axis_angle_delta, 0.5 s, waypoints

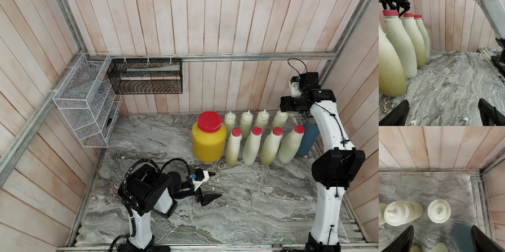R 575 -317 237, 63 -4 -77, 0 -100 6, 75. L 242 31 114, 21 -98 -5, -98 -21 -1, 90. Camera -139 101 911, 66 4 -75, 3 -100 -3

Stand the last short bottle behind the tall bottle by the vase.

right position: 0.0 0.3 1.0; rotation: 0.11 -0.98 0.15 1.7; gripper: 7.5
left position: 0.0 0.0 0.0; rotation: -0.08 0.96 0.27 0.6; gripper: 9.0
